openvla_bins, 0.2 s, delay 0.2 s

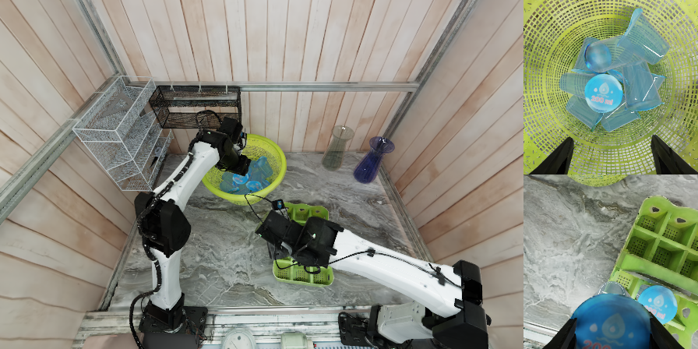R 59 198 630, -13 22 97, 96 -20 17, 58. L -94 -23 799, 15 28 95, 93 28 -23, 71. Camera 799, 0 -64 -77

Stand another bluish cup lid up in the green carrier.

130 128 131 124 131 131 45 128 128 128 128 128 128 192
